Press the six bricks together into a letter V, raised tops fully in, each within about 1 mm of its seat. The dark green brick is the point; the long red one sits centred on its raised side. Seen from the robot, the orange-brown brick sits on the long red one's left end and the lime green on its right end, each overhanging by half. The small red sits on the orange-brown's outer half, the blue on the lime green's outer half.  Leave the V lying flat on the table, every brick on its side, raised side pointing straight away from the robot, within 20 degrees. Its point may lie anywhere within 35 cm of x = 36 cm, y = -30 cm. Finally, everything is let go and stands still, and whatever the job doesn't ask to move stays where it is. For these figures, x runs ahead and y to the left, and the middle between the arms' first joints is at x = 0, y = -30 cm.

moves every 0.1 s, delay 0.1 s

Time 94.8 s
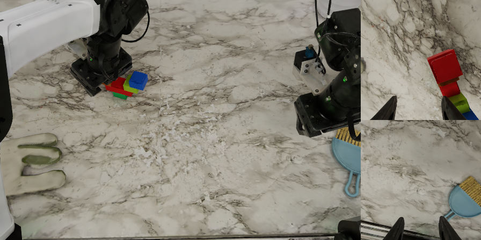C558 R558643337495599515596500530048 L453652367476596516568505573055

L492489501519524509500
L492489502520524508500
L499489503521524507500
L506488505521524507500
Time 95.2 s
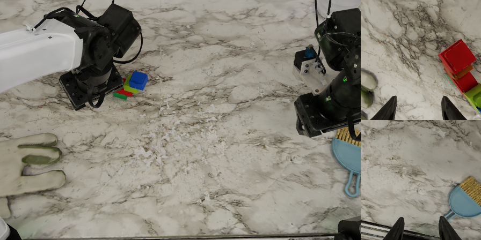C558 R558643337495599515596500530048 L448652362473590534583504556055

L516490513522524506500
L522491518522523505500
L522496521522523504500
L522498521523523502500
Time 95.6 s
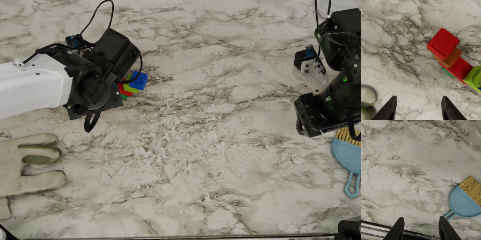C558 R558643337495599515596500530048 L451654360477582552594504535055

L519500520523523501500
L519498521524523499500
L520497521526523497500
L521495521526524495500
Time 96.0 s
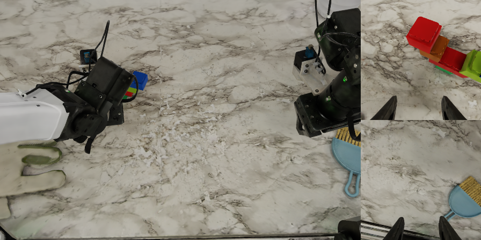C558 R558643337495599515596500530048 L452661361486574566599506514055

L522494521527525493500
L523492522527526492500
L522492521526525491500
L522490519524523491500
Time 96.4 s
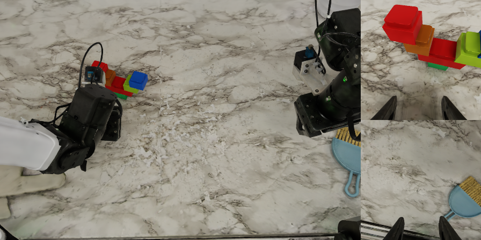C558 R558643337495599515596500530048 L453668361502563578600505493055

L523483519523521490500
L521480515518516491500
L518481514514512493500
L517483513512509494500
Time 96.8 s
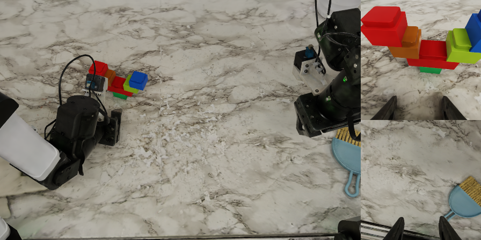C558 R558643337495599515596500530048 L455670364517552584598503479055

L514487514510507495500
L512490514509507495500
L511488515509506495500
L511487513508505495500
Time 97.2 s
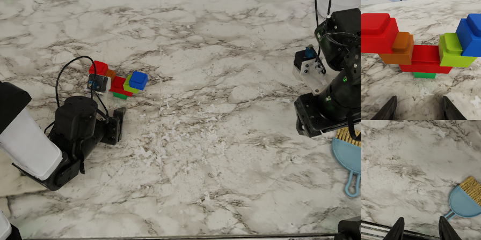C558 R558643337495599515596500530048 L457670366521549585597502475055

L511487510507504496500
L509487508506504496500
L509487508506503497500
L509487508506503497500
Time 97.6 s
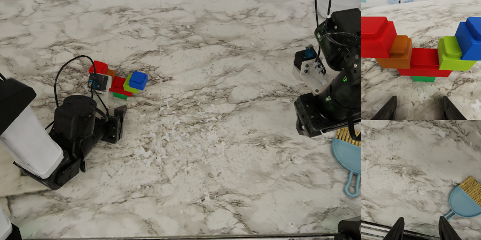C558 R558643337495599515596500530048 L457670367523547585596502473055

L508487508506503496500
L507489507506503497500
L505492504504502497500
L503495503503501498500
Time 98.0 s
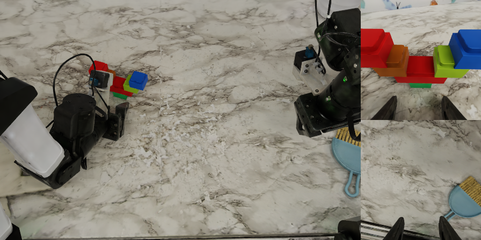C558 R558643337495599515596500530048 L459668368526544586596501471055

L501496502
hold
hold
L499502499
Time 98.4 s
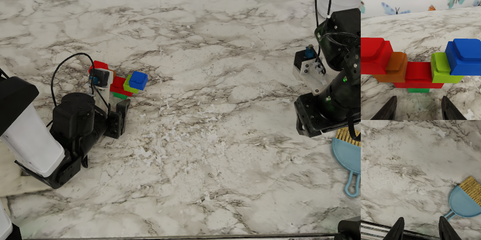C558 R558643337495599515596500530048 L460666369527541587595500470055

L499502499
L499502499
L499502499
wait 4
L499501499499500501528
L499501499499500501528
L500501499499500501515
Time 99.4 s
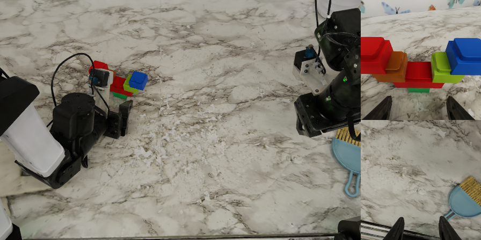C558 R558643337495599515596500530048 L460667369527541587595500470068

hold
hold
hold
L501500502
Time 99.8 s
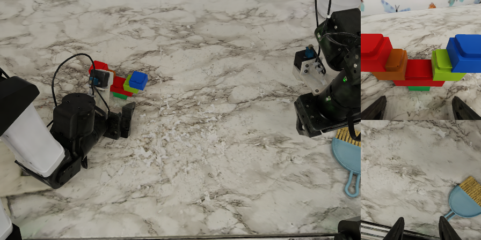C558 R558643337495599515596500530048 L459668369527543586595500470082

L502501505
L502502507
L502505509501501499500
L503505510
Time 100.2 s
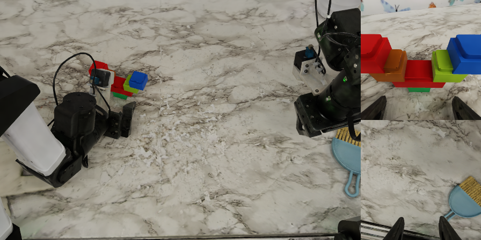C558 R558643337495599515596500530048 L460668370527543586595501470082

L504502512
L507497513
L506498512
L504501508
